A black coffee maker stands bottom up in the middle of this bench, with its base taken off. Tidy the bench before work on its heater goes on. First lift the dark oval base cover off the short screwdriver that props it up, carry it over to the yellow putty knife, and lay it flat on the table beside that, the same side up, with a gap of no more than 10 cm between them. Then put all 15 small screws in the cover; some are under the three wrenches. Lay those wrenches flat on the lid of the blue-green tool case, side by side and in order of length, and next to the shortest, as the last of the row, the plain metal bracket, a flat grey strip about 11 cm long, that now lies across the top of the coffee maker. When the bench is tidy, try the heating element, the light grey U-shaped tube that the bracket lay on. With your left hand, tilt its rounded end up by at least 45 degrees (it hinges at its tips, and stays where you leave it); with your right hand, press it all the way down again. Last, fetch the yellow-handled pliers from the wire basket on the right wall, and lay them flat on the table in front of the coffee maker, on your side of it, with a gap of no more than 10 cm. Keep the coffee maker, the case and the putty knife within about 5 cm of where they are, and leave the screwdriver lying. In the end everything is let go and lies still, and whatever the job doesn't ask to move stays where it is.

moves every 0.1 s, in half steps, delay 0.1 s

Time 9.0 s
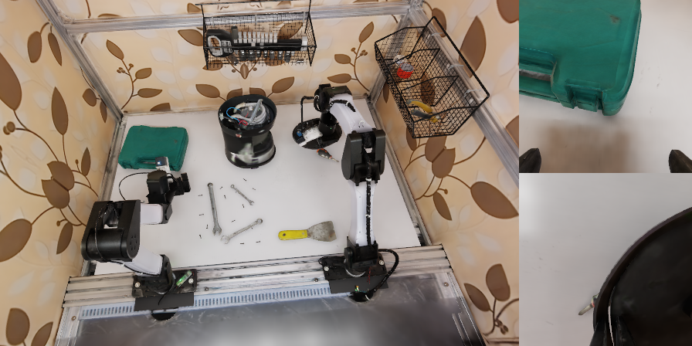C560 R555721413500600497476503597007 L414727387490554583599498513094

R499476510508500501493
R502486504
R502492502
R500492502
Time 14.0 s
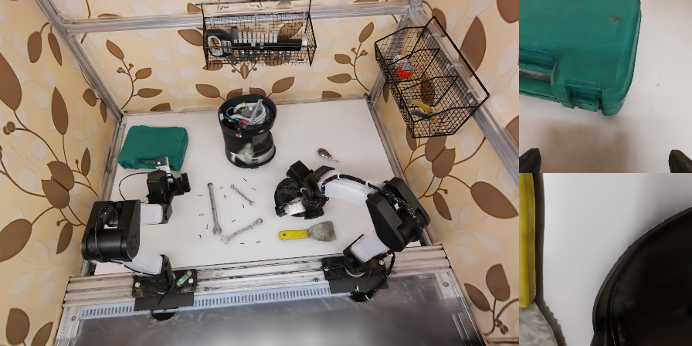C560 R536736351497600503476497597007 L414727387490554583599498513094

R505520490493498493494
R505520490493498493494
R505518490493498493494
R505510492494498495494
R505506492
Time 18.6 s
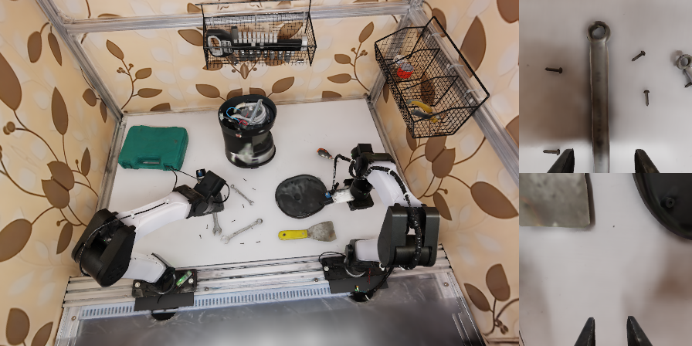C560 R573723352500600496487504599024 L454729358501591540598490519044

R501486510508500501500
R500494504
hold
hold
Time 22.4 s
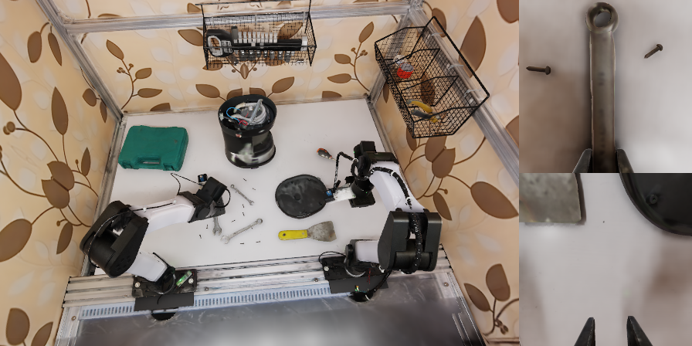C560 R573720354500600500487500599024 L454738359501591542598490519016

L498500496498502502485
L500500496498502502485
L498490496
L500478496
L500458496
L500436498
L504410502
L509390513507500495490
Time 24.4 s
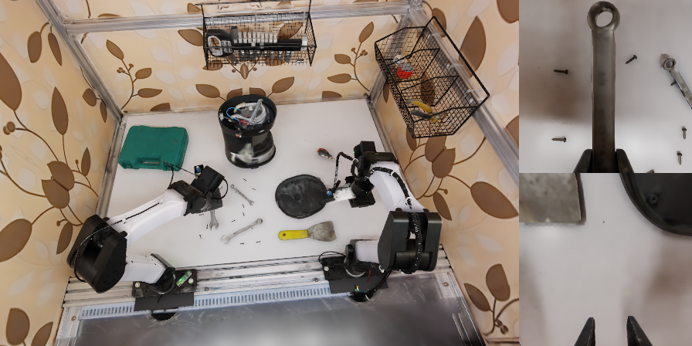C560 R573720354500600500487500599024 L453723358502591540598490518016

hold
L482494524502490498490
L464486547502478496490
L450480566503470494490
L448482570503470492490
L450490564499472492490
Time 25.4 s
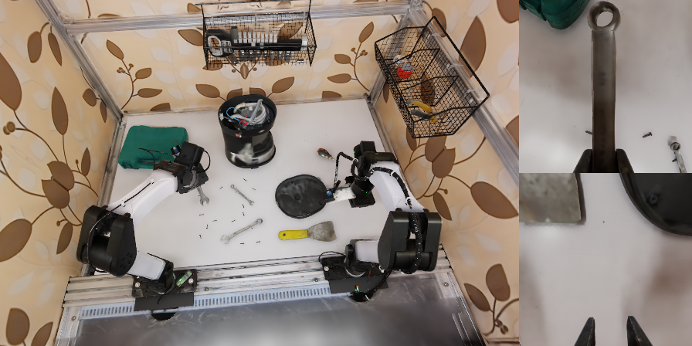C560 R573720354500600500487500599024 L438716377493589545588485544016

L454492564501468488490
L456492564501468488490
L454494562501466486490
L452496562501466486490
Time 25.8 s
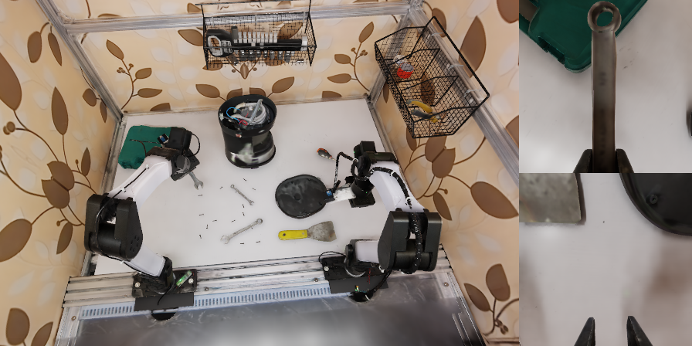C560 R573720354500600500487500599024 L429712389489588547579480557016

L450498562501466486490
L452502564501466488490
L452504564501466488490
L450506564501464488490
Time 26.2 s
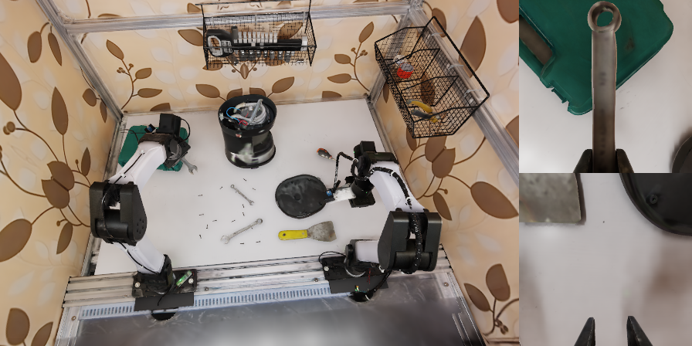C560 R573720354500600500487500599024 L421709400484587548568475569016

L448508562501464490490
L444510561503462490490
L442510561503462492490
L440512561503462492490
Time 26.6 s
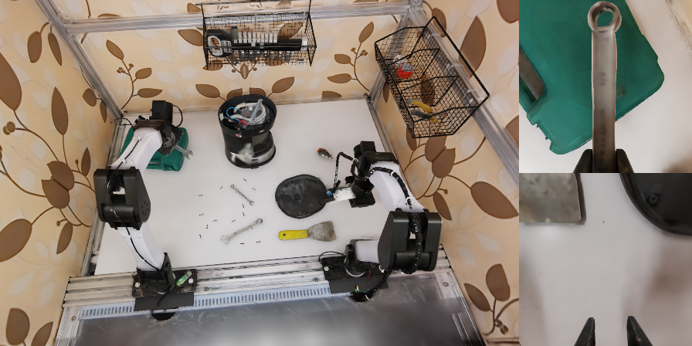C560 R573720354500600500487500599024 L412707413479585548553468579016

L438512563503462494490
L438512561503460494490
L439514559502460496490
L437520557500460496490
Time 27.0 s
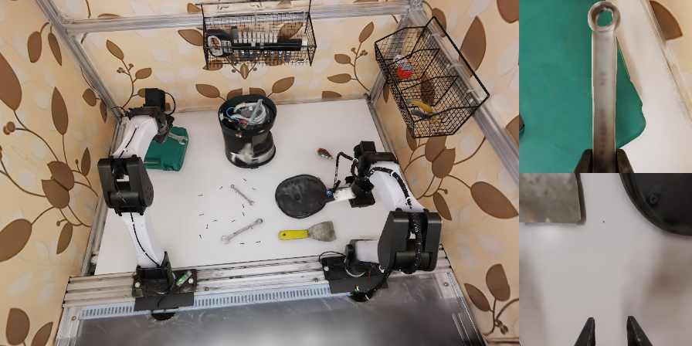C560 R573720354500600500487500599024 L403705425473583548538463585016

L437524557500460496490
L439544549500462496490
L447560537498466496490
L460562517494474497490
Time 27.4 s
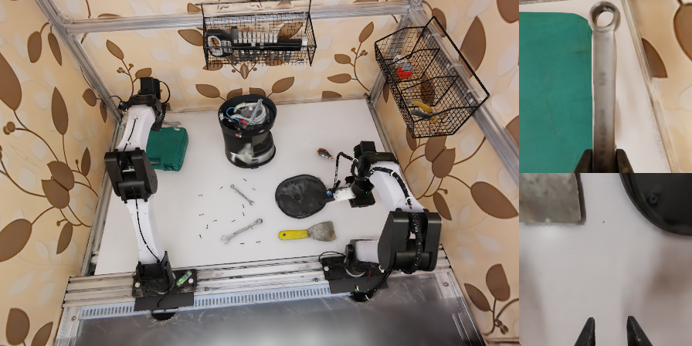C560 R573720354500600500487500599024 L395706436467581547523458588016

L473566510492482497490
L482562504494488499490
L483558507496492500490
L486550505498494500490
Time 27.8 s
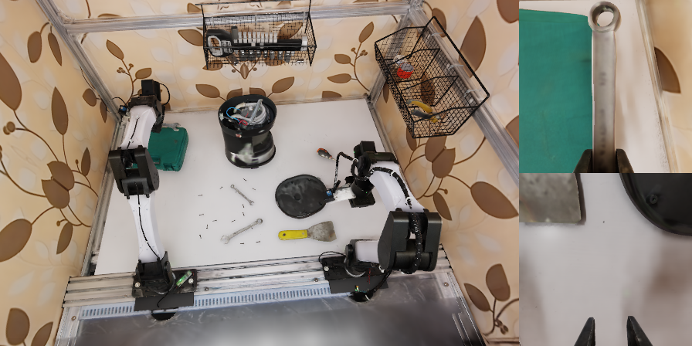C560 R573720354500600500487500599024 L393711437465583544518460590016

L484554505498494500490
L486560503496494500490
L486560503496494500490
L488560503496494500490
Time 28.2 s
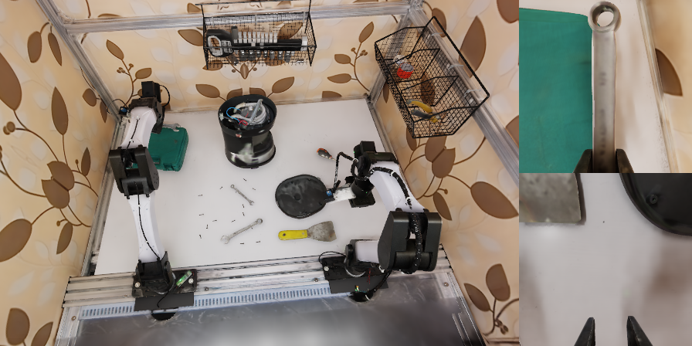C560 R573720354500600500487500599024 L392713438465582545518459589016

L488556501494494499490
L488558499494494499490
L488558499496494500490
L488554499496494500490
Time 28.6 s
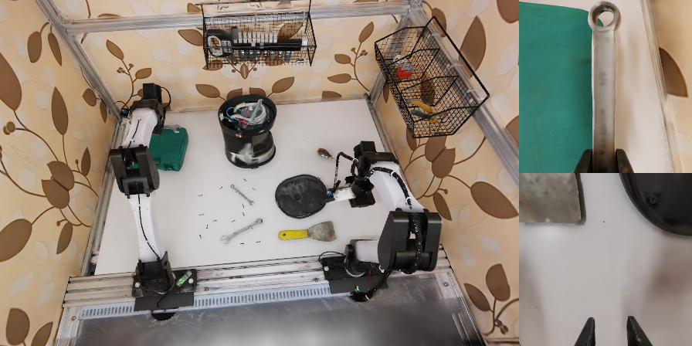C560 R573720354500600500487500599024 L392716439465582544518459590016

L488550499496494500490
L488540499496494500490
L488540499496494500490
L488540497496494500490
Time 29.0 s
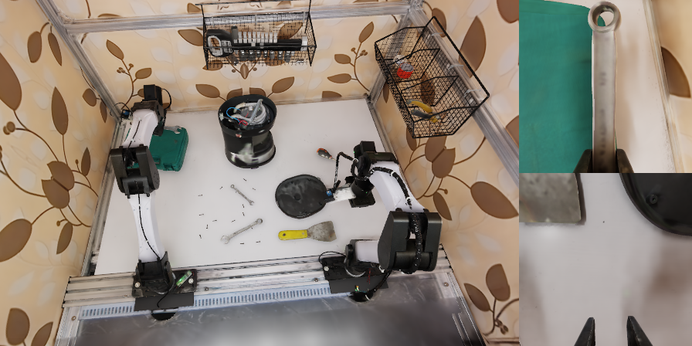C560 R573720354500600500487500599024 L392717439465582544518459590016

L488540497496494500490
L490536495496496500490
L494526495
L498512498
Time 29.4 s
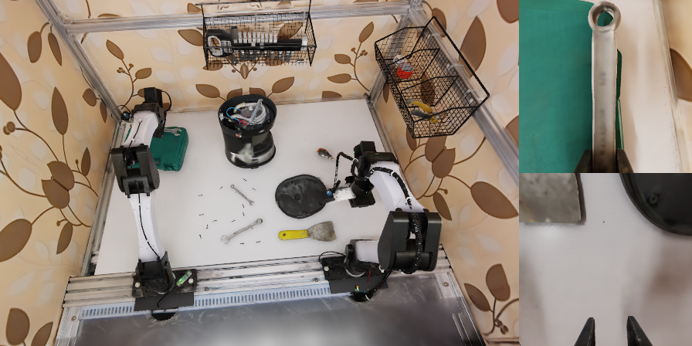C560 R573720354500600500487500599024 L390722438464583542516461591016

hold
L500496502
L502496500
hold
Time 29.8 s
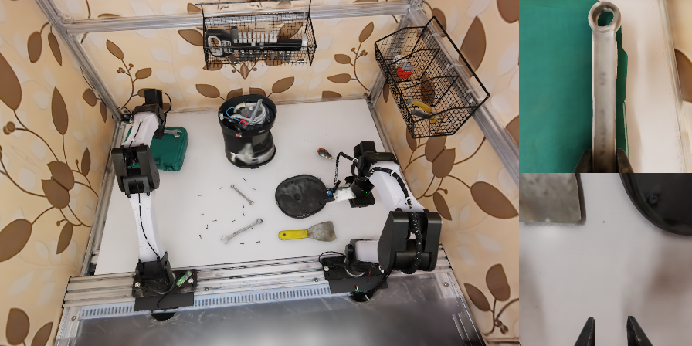C560 R573720354500600500487500599024 L390723439464583542516461591016

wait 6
L500498498500500500514
L500498498500500500512
L500496498500500500510
L502496500
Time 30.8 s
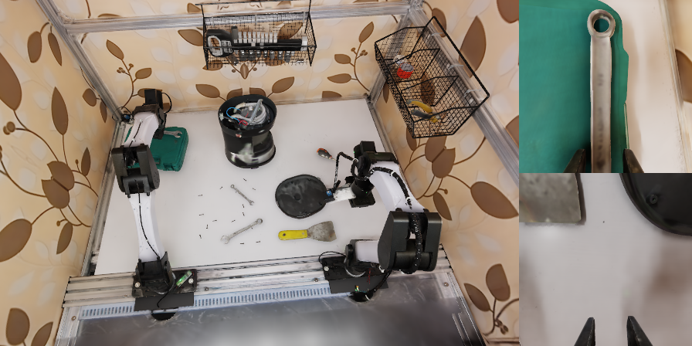C560 R573720354500600500487500599024 L390723439464583542516461591027

hold
hold
L502454496
L505414492498502500500
L520402476492516499514
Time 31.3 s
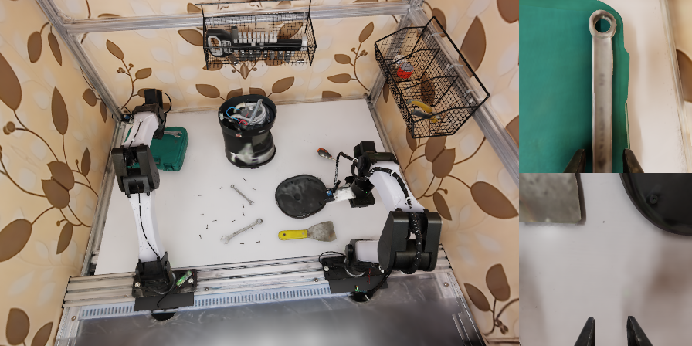C560 R573720354500600500487500599024 L390721438464583542516462591027

L534414459486532501514
L551468428474544502508
L566496417470554499500
L575510420474558498500
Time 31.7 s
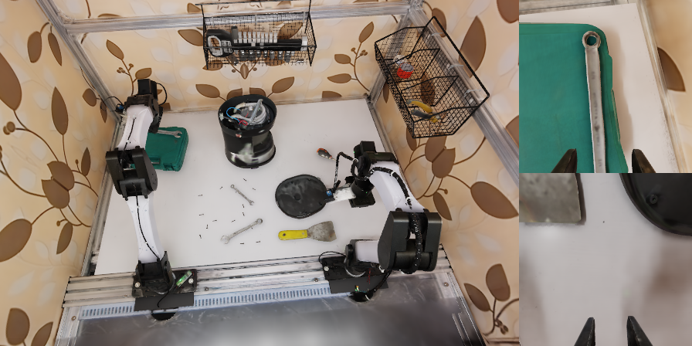C560 R573720354500600500487500599024 L393710431467586540528468591040

L578508431480562498500
L578502439486562497500
L575496444490564497500
L575494448494564495500
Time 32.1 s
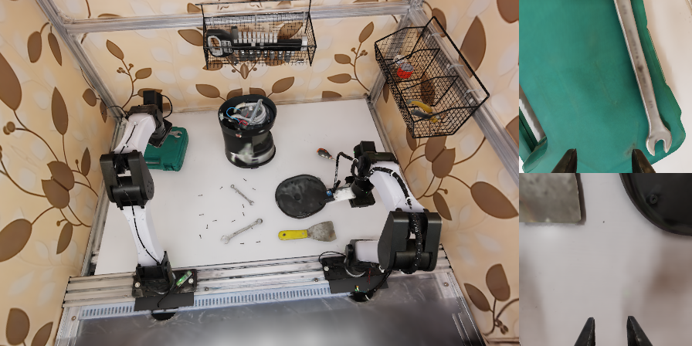C560 R573720354500600500487500599024 L403713417478591535551480584040

L575498446494564495500
L575500444496564496500
L577500445497564494500
L577500443499564494500
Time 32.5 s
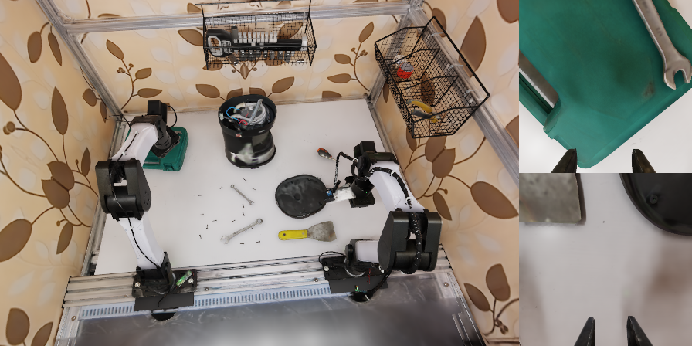C560 R573720354500600500487500599024 L411715408487593534570484570040

L577500445501564494500
L577502443501564494500
L577502443503566492500
L576502440505566492500
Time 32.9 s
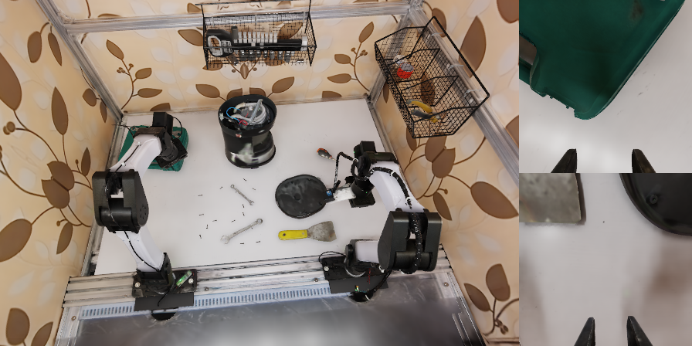C560 R573720354500600500487500599024 L422717395499595533588485546040

L576502438505564490500
L578502441507564491500
L581502443509564491500
L583504443511564489500
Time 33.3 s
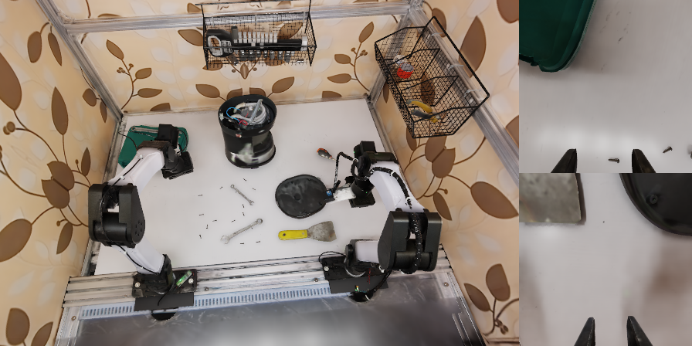C560 R573720354500600500487500599024 L430719385508595531596484523040

L583504443511564489500
L583502445513564487500
L583502445513564487500
L583502443515562487500
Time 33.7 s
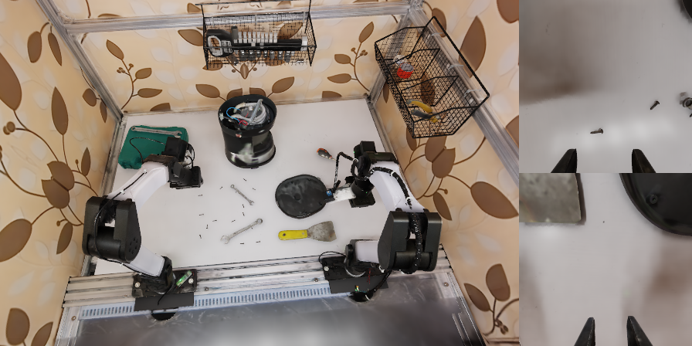C560 R573720354500600500487500599024 L440721375519594530598482495040

L583504441515562487500
L583504441517562485500
L583502443519560486500
L585502443522560484500
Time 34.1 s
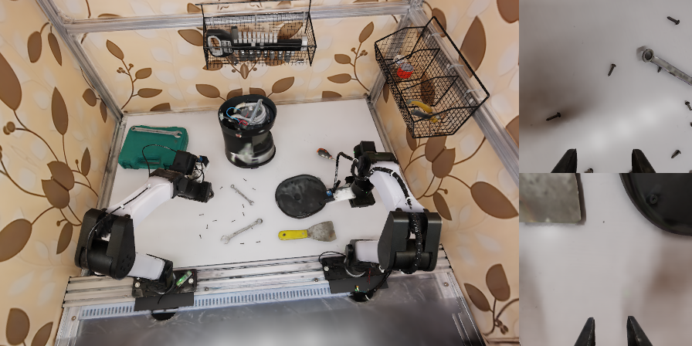C560 R573720354500600500487500599024 L451724364529592528592481467040

L585500441522558484500
L563494463518544483500
L563494463518542483500
L570494460522546484500
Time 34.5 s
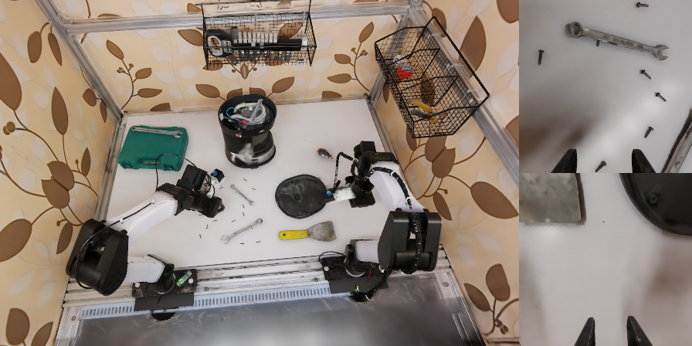C560 R573720354500600500487500599024 L460726355539588527580482443040

L579500445523552484500
L584500437524554482500
L577498447526550482500
L574496452526546480500
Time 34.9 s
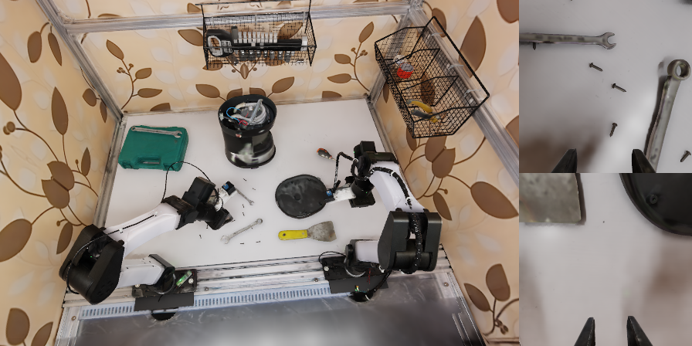C560 R573720354500600500487500599024 L470729344548584524563486424040

L568500462524540482500
L559502469522534482500
L546498484517524485500
L535504493511516487500
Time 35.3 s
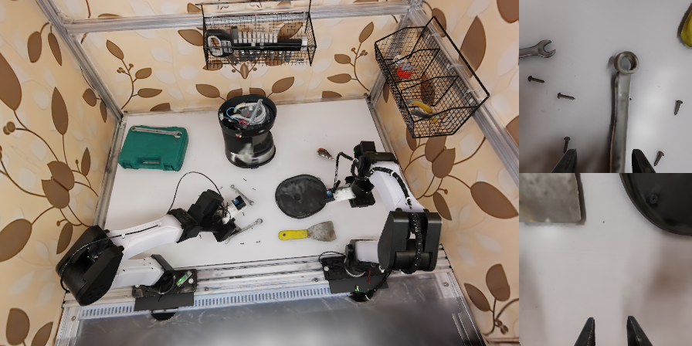C560 R573720354500600500487500599024 L477731338556580522549490413040

L528510498509510491500
L522518496505508492500
L518510496503508494500
L516506499503506492500
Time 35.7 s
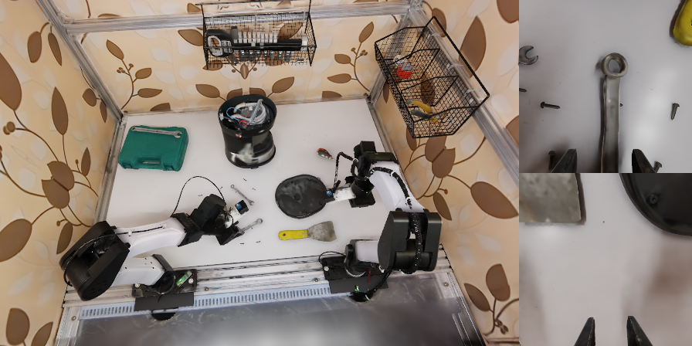C560 R573720354500600500487500599024 L478734337557579523547491412040

L516504501503506492500
L514512499503506494500
L512512497501506494500
L512510497501506494500
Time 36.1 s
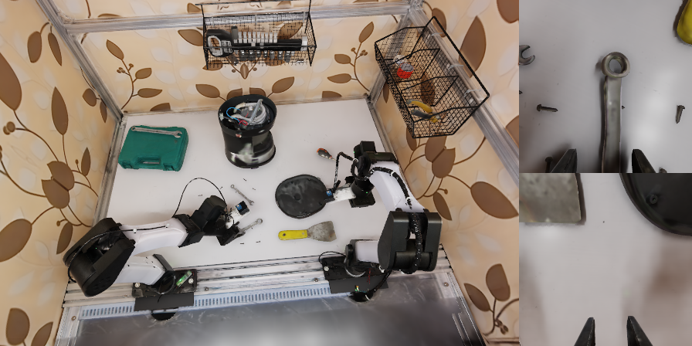C560 R573720354500600500487500599024 L479736338557578523547492412040

L512508497503506494500
L512504497501506494500
L512502497501506494500
L512500495500506496500
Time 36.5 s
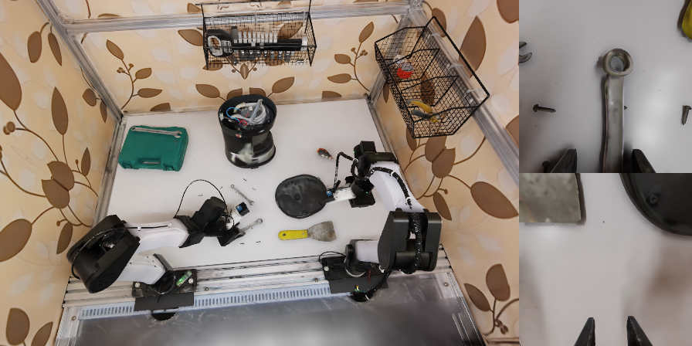C560 R573720354500600500487500599024 L479737338558578524547492412040

L510500495500506496500
L510500495498506496500
L508500495498506496500
L509500493498506496500
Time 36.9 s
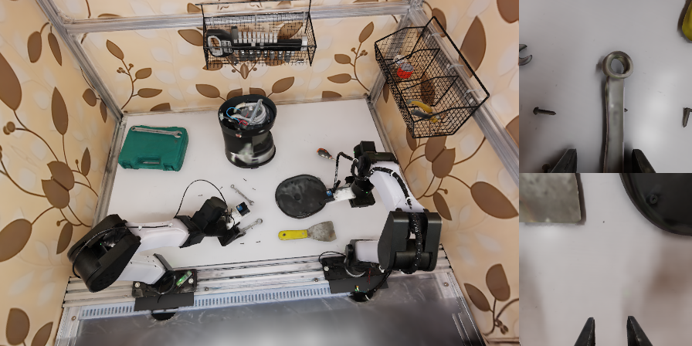C560 R573720354500600500487500599024 L479737338558578525547493412040

L507500493498506496500
L505500492
L503500494
L500500496
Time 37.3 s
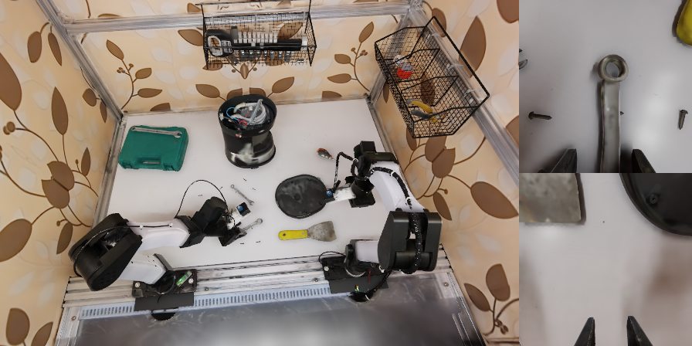C560 R573720354500600500487500599024 L480737338560577523545491411040

hold
hold
hold
hold
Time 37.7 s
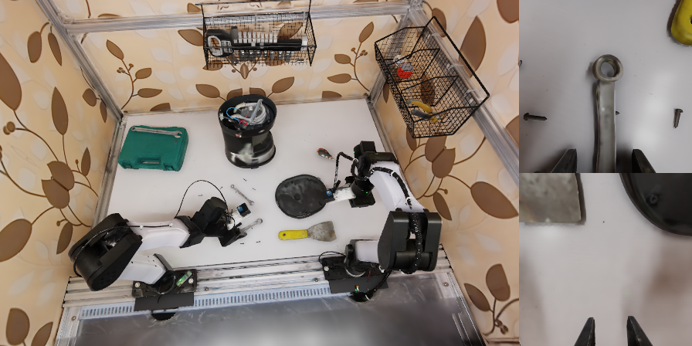C560 R573720354500600500487500599024 L481737337561576522544491411040

L500500500500498502460
L500500500500498502460
L498500502500498502482
L498500502500498502487
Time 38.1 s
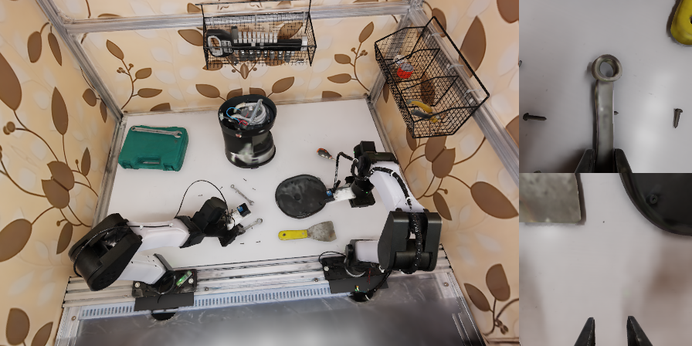C560 R573720354500600500487500599024 L481737337561576522544491411014

L498502502500498502487
L498500502500498502487
L498490502
L498478502
L498458502
L504436504
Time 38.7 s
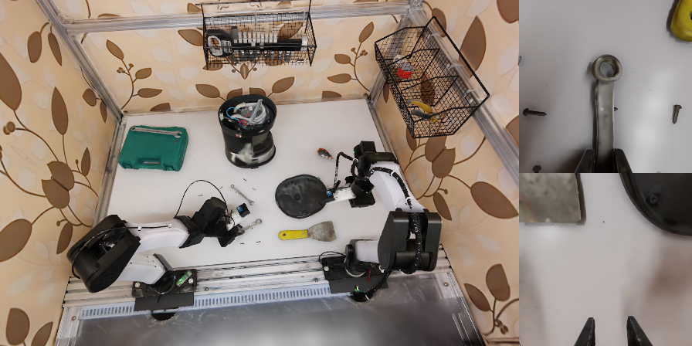C560 R573720354500600500487500599024 L479736336559578521544491411014

L509414509
L507404507
L502434502
L498466498
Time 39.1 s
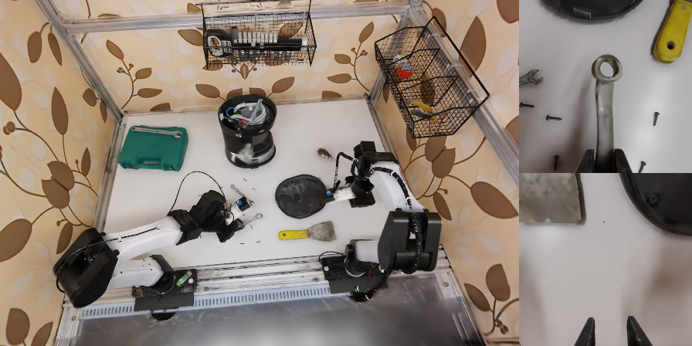C560 R573720354500600500487500599024 L481723338561576523544492411014

L496492498
L500494500
L505488507
L507486509
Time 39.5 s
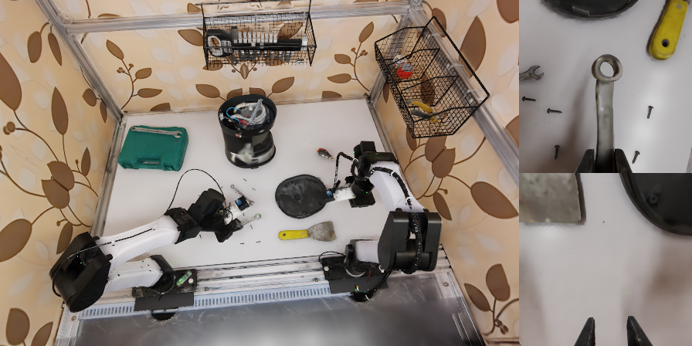C560 R573720354500600500487500599024 L479724336559578521544491411014

L509484509505498494490
L509486509505500494490
L507488507
L507488507
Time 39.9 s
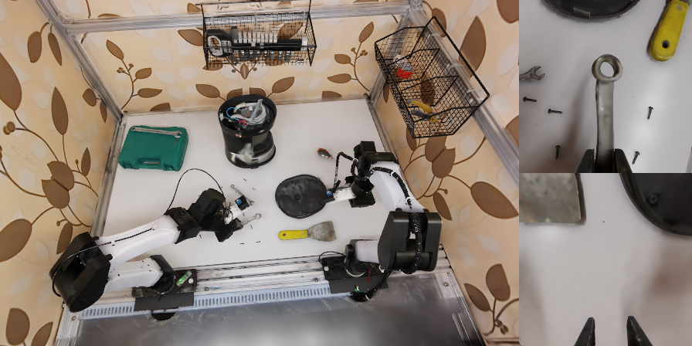C560 R573720354500600500487500599024 L480723337559578522545491411014

L505490507
L506492505
L504494502
L502496502
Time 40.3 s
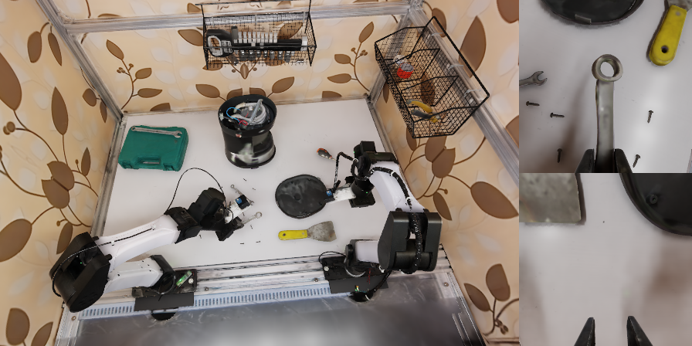C560 R573720354500600500487500599024 L480723337560577522545492411014

hold
hold
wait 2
L480498518498484500490
L460494541498468500490
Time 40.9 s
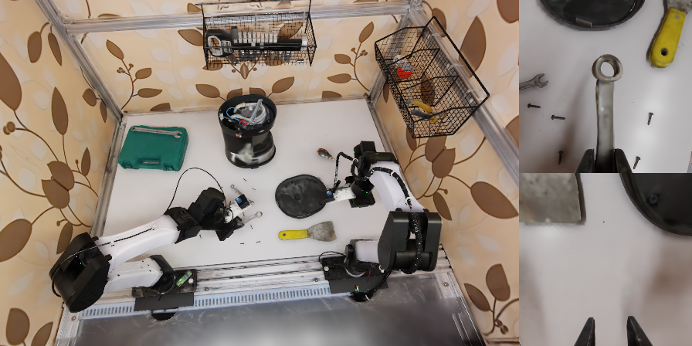C560 R573720354500600500487500599024 L480722338560576523545492411014

L443492559496452500490
L432496564496446502490
L428500562494444503490
L428500562494444503490
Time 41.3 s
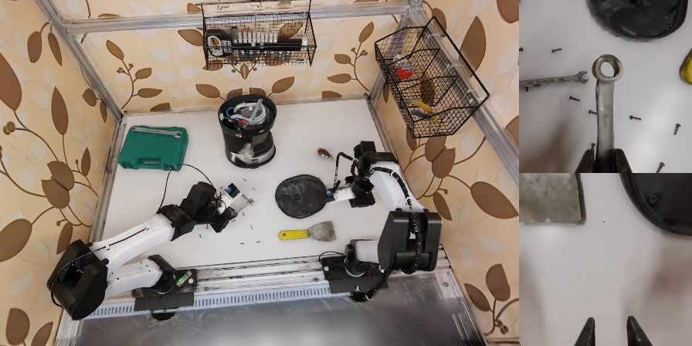C560 R573720354500600500487500599024 L472719348555575537565490424014

L426500564494442503490
L426498564494442501490
L426500564494440501490
L426502564494440501490
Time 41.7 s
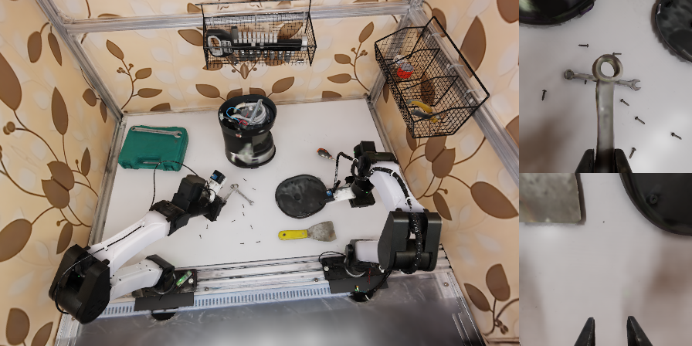C560 R573720354500600500487500599024 L462717358544574551583489445014

L426504564492440503490
L424502566494440501490
L424500568496440502490
L422502565496440502490
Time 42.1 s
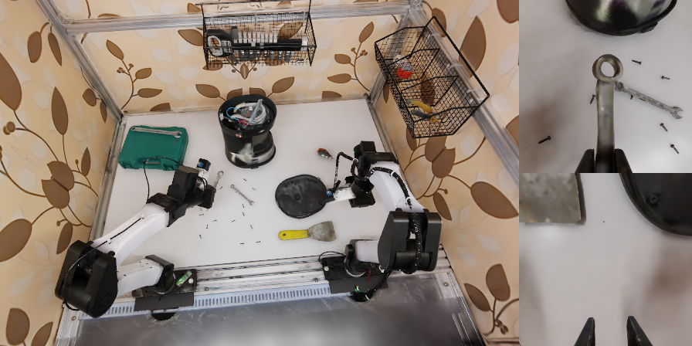C560 R573720354500600500487500599024 L454716367531575558593487467014

L424500568496438502490
L424498568498438502490
L422496567500438502490
L420498565500438502490
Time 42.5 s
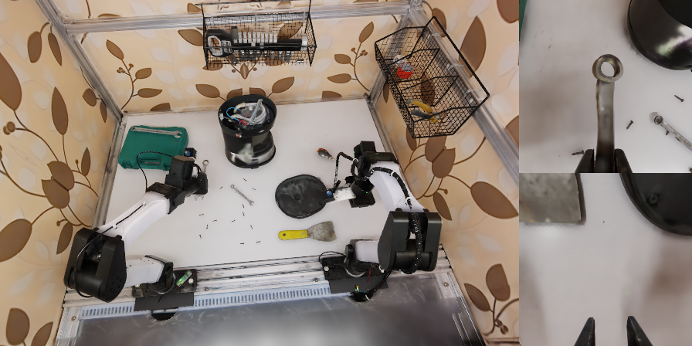C560 R573720354500600500487500599024 L443714378513576564599485497014

L418498565500436502490
L418498563498436502490
L416498561498436502490
L413502557496436502490
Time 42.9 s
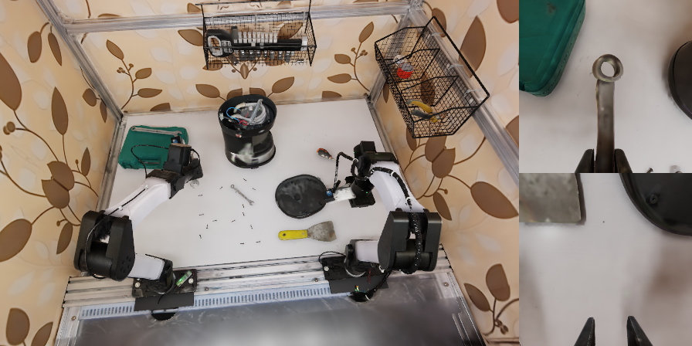C560 R573720354500600500487500599024 L434711391496574567595483524014

L411510550494436503490
L412514544492434503490
L414514543492434503490
L412512540492434503490
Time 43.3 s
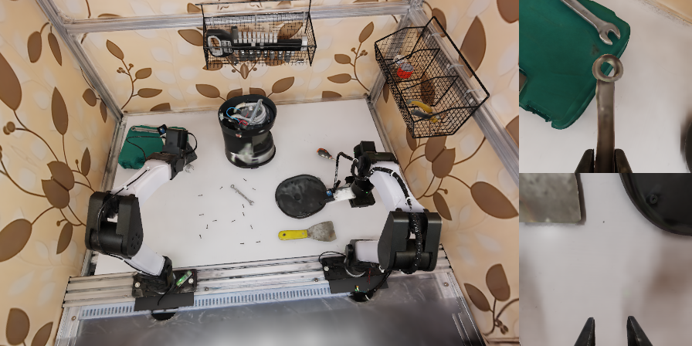C560 R573720354500600500487500599024 L425709401482574565586480547014

L410512538492434505490
L409516534490434505490
L411518532488434505490
L411520528488434505490
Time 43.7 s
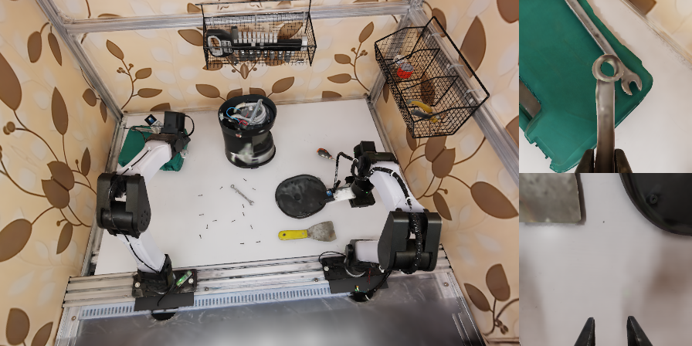C560 R573720354500600500487500599024 L415707412466574559569477569014

L412520524485434507490
L410522520485434507490
L410528516483434507490
L411534512481434506490
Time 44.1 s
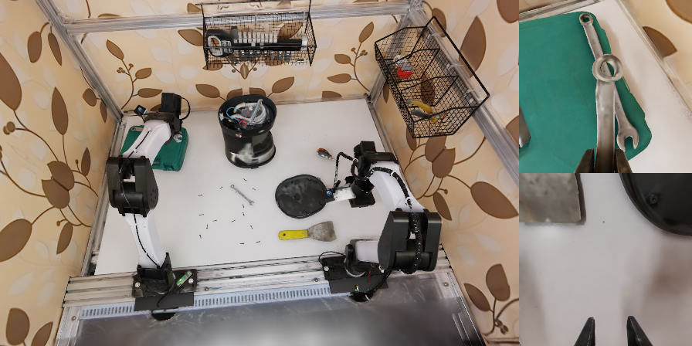C560 R573720354500600500487500599024 L405704424453574549546473585014

L417554505479440508490
L426568494477448508490
L444570473473462510490
L459574464473474510490
